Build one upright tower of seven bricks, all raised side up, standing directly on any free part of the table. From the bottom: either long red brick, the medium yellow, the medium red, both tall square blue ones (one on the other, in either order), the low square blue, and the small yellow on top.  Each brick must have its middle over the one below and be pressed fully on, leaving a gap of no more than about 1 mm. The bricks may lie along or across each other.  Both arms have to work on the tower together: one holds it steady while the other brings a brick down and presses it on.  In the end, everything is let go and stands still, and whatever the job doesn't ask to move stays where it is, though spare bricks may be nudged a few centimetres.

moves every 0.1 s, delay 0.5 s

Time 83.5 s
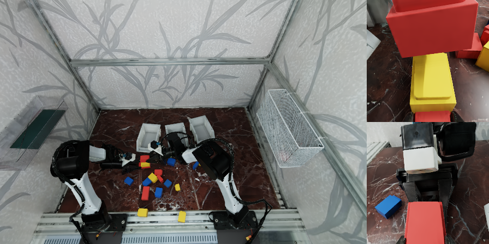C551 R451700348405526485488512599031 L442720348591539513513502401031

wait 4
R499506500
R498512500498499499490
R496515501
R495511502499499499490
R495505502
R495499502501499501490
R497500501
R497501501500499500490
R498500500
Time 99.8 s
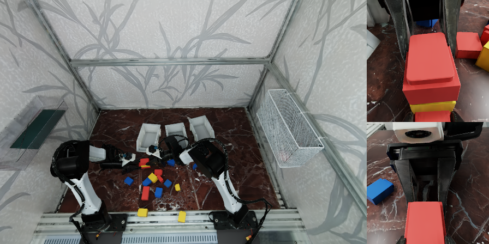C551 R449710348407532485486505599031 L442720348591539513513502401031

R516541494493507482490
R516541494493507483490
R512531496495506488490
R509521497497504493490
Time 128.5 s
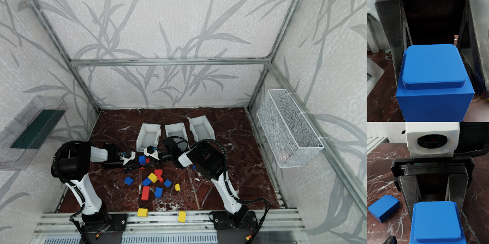C551 R446705345404526486487505599049 L447714348596526513513502401031

R529482487507488492500 L499500500500500500519
R527476486509486492500 L499499500
R524476483511484491500 L499498500
R523479477512482488500 L499492500
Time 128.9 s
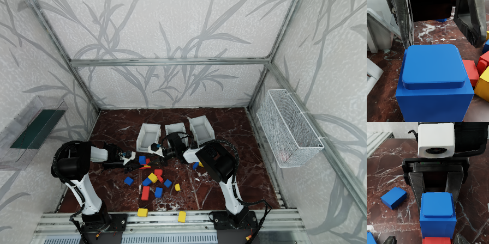C551 R455700345407532483483505599050 L447714348596526513513502401031

R522482474512482486500 L499485500
R519486473513482485500 L499477501
R516489471514482484500 L499470503
R512490472515482484500 L499471503
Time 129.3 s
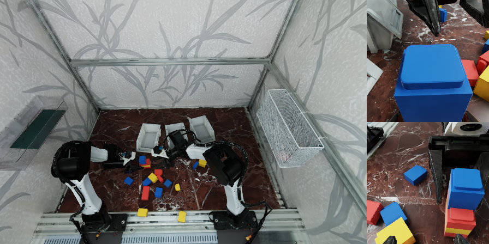C551 R463700340415545473472506596050 L447714348596526512512502401050

R510490475517482485500 L500476502
R508489479518483486500 L500485500
R506489482518483486500 L500490500
R505489485519484486500 L500491501
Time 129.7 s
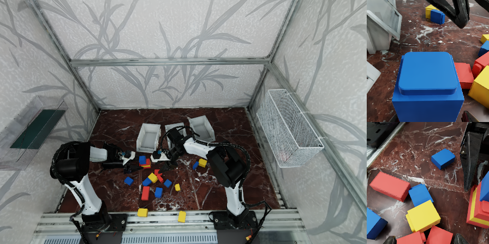C551 R469699332429560462456505590050 L447711347596526512512500401050

R504489488519484487500 L500492502
R505492490519484487500 L500491503
R505495492519485487500 L500492503
R504498494520485487500 L500492503
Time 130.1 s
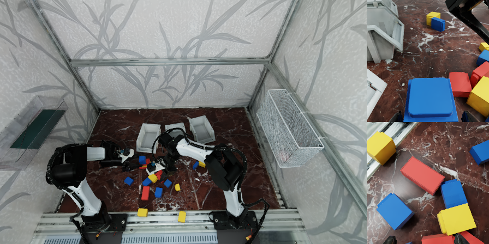C551 R471701322449575458439503579050 L447707347596526512512500401050

R504501495520485487500 L500495502
R504503498520485488500 L500498501
R503504501521485489500
R503505504522485490500
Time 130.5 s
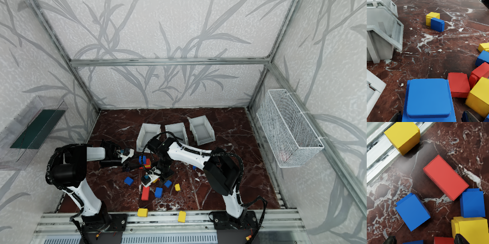C551 R471700315468588464426500567050 L447706347596526512512500401050

R502505505523485491500
R501504507523485492500
R500504510523485493500
R499504512524484494500
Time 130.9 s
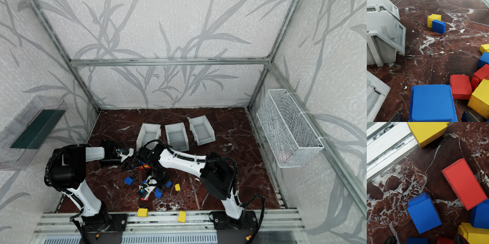C551 R472702309485596476415500553050 L447705348596526513512502401050

R499504513524484495500
R499505513523485496500
R500507513521487497500
R499503514517491499500
